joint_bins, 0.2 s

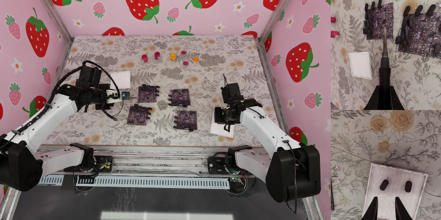R joints 13 61 32 -44 5 12, 202 -275 50, 31 -1 -95, -3 -100 0, 26. L joints -17 64 45 -39 7 73, 260 203 124, 46 -27 -84, -88 -3 -47, 15. Camera -168 -40 832, 46 2 -89, 2 -100 -2

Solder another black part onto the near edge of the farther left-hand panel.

120 128 125 130 128 126 70 126 130 128 130 128 127 0
